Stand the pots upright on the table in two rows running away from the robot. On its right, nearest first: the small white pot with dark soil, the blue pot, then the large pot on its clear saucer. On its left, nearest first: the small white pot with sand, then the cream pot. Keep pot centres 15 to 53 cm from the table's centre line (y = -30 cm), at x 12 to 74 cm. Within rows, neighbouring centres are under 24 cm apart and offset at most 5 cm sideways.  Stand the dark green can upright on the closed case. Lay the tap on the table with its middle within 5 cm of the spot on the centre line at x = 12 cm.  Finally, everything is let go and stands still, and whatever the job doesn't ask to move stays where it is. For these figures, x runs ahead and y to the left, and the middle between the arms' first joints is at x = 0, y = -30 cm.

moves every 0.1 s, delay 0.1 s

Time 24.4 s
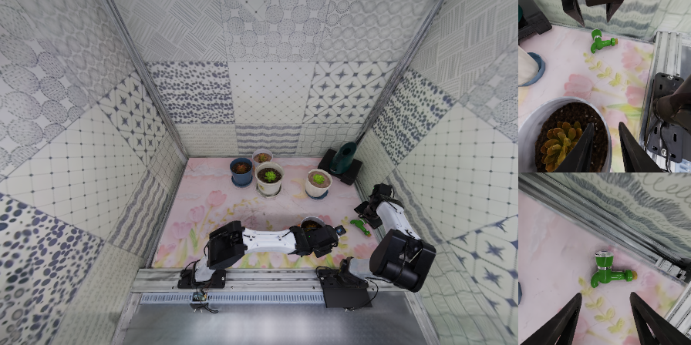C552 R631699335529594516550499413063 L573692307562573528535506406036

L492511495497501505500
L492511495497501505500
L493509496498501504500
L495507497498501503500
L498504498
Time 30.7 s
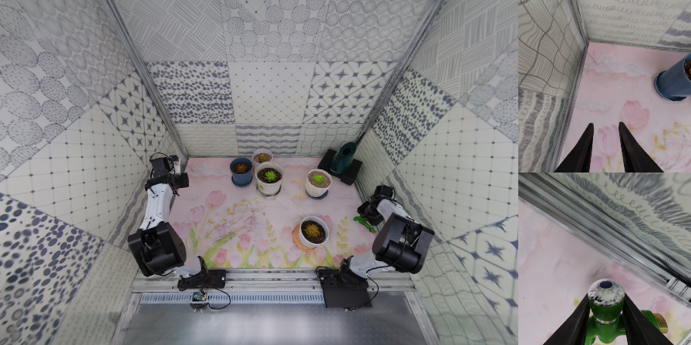C552 R638709340528595517554499416038 L404671373491576564599499515036

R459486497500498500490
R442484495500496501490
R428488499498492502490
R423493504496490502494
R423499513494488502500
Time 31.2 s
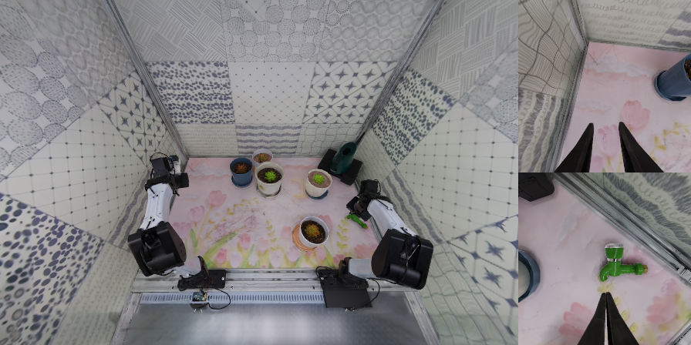C552 R618700344527593525564502423000 L404671373491576564599499515036

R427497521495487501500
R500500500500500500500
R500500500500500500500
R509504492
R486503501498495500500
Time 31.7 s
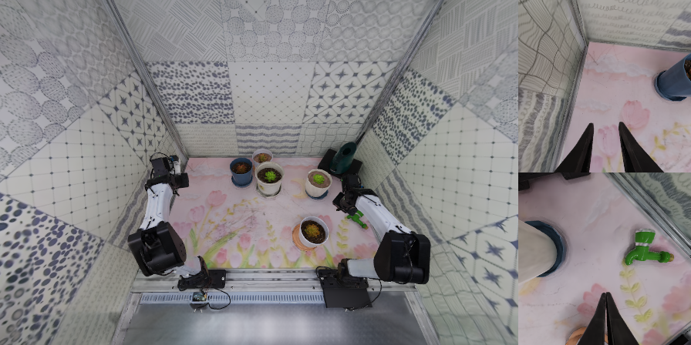C552 R604697349524593527571502430000 L404671373491576564599499515036

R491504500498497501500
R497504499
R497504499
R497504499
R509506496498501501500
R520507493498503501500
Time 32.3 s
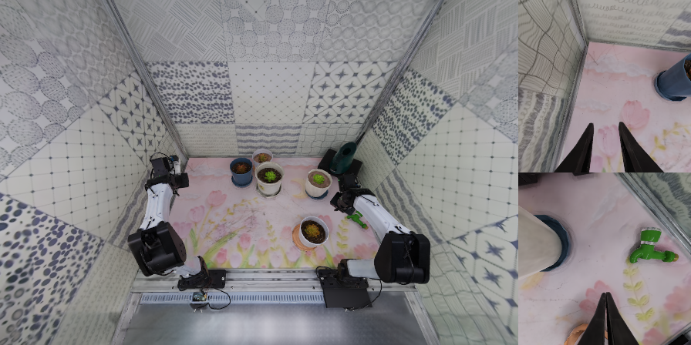C552 R602696349523593528573502432000 L404671373491576564599499515036

R537509488496509501540
R549511484495513501540
R546512483495511502540
R540511485495508502525
R527509490497502502517
